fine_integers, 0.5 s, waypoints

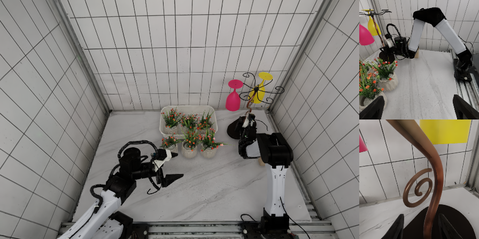R 573 -330 94, 98 -20 -3, -20 -98 -10, 45. L 192 72 261, 24 -95 -19, -97 -24 -1, 86. Camera -129 53 905, 66 1 -75, 0 -100 -2
57311,-32971,9395,21798,-3238,21393,4465,19207,7206,26096,15422,-12076,12813,8552

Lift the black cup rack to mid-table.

57364,-33277,8383,22120,-3048,21064,4400,19203,7209,26078,15425,-12074,12808,8631
